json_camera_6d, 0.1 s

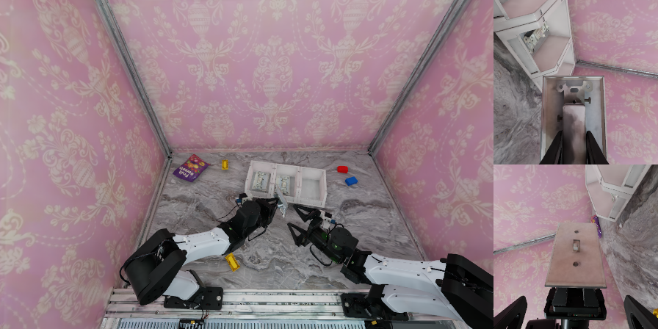R 167 185 767, -63 -50 60, -10 82 57, 92. L 108 145 817, 67 -35 65, 10 -83 -55, 21. Camera 897, -3 -65 -76
{"right": {"position": [0.167, 0.185, 0.767], "rotation": [0.771, -0.300, 0.561, -0.098, 0.815, 0.571], "gripper": 0.092}, "left": {"position": [0.108, 0.145, 0.817], "rotation": [-0.736, -0.433, 0.521, 0.098, -0.829, -0.550], "gripper": 0.021}}

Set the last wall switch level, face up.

{"right": {"position": [0.167, 0.183, 0.767], "rotation": [0.771, -0.301, 0.561, -0.102, 0.811, 0.576], "gripper": 0.093}, "left": {"position": [0.108, 0.145, 0.817], "rotation": [-0.736, -0.433, 0.521, 0.098, -0.829, -0.550], "gripper": 0.000}}
